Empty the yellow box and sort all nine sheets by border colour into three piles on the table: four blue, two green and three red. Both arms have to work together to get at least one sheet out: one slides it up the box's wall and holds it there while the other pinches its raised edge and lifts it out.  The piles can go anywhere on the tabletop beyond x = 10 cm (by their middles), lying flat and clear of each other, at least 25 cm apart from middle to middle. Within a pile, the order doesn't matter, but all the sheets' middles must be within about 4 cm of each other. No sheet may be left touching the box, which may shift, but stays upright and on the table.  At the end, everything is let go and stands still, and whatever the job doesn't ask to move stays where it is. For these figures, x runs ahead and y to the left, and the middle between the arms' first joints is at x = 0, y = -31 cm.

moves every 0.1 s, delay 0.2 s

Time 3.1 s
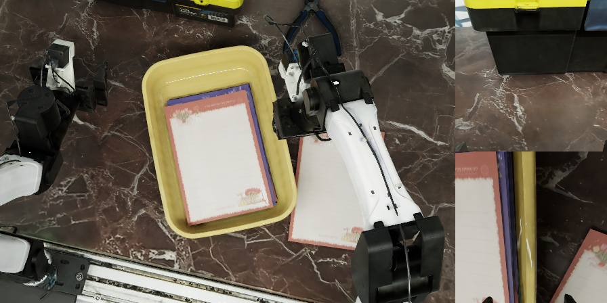C578 R524747312474596505595524521047 L429747347520535592598500479087

R498522504502504500477
R500512505502503500477
R500505504502503500488
R501504502
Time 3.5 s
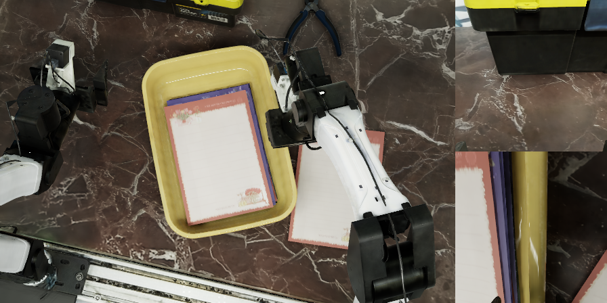C578 R522756311474596504595525521031 L429747347520535592598500479087

R502504500
R502504499
R502503498499502499489
R502501499500502499489
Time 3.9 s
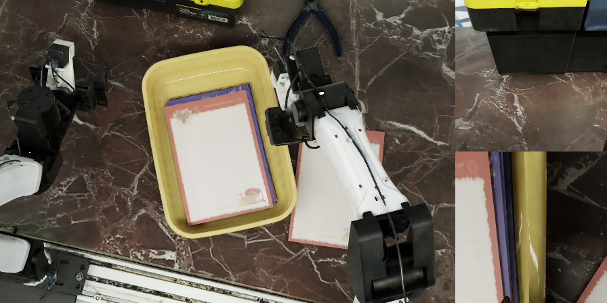C578 R522756312474596506595525520025 L429747347520535592598500479087

R502499500500501499480
R502497500500500499486
R502496497500503500492
R502496494500506500492
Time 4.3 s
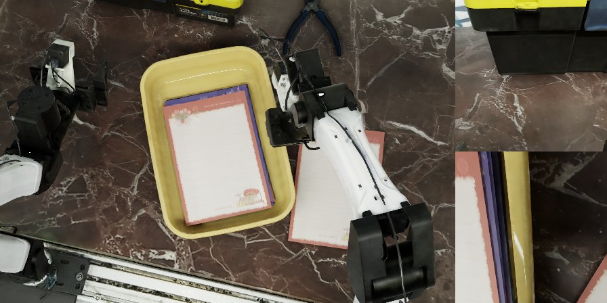C578 R522757312474596506595524518009 L429747347520535592598500479087

R501497489500511500492
R501496485500515500492
R500496483500518500492
R500496483499520499492
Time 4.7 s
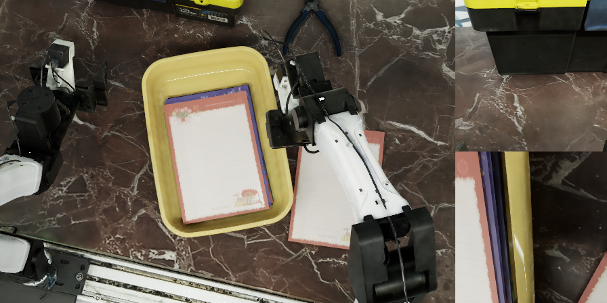C578 R522757310474596508596524514009 L429747347520535592598500479087

R501496485499518499492 L507495494494500501460
R501496488499516500492 L515490488487499501460
R504496491499512500492 L527479478477499501460
R504496494499509499492 L533473473470497502460
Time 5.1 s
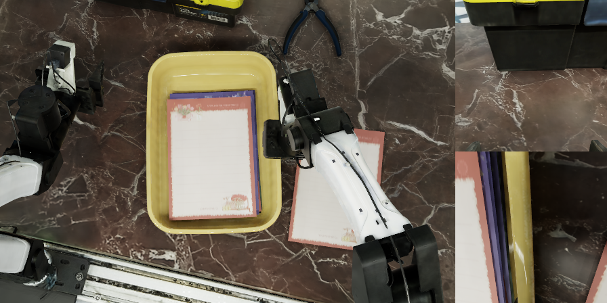C578 R521757306476596512597524500009 L430748346520539590598500478058

R504494497499506499538 L535485462460495504461
R504494497499504499538 L533504450452493508481
R505491498500502499527 L532522440447492510500
R505489500 L530527434446492512500
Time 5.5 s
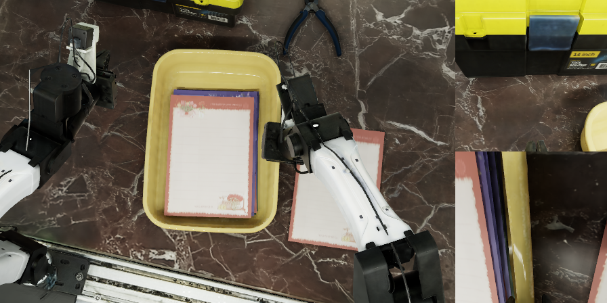C578 R521757304477596513597524493032 L446731341525554581597493475000

R506479501 L531529431447491512500
R508469502 L532524430450491512500
R507450505505501503500 L534520431453492511500
R506434507507501506500 L534515433455492510500
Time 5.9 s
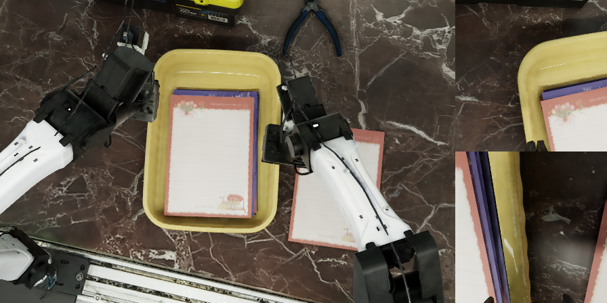C578 R522757303478597510597523491046 L464734327520586548597489480000

R503434508509501509500 L525511442462493509500
R499442506509501512500 L517508451468493508500
R499464501505500509500 L503505465478494506500
R499479499502499506500 L496502477486495505500
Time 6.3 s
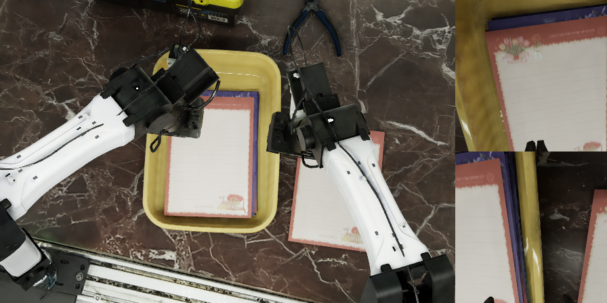C578 R522742306473595517595529490046 L479738312513598513598489487000

R500485501502499503500 L493501485491497504500
R500486502503499502500 L494500490494498504500
R501486504504499502500 L496499493496499503500
R501486504504499502500 L496499495497499503500
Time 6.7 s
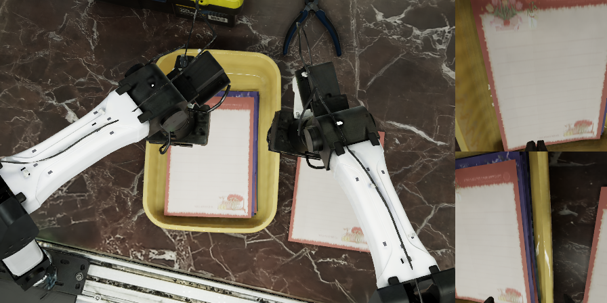C578 R522738305469594517594533490046 L480738306511599501599489491000

R501487504504499502500 L497501496497499503500
R501489502503499501500 L497502496498499502500
R501493501 L499502497
R500497500 L499500498
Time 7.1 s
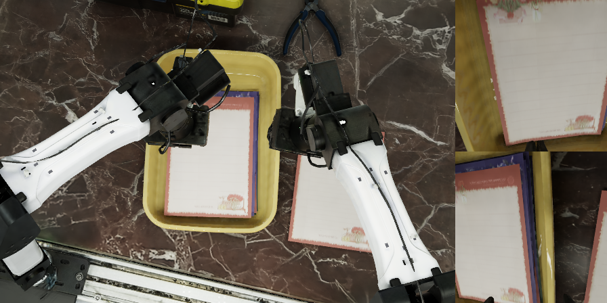C578 R522736306467593518593535491046 L479738305509600498599491493000

hold
hold
hold
hold
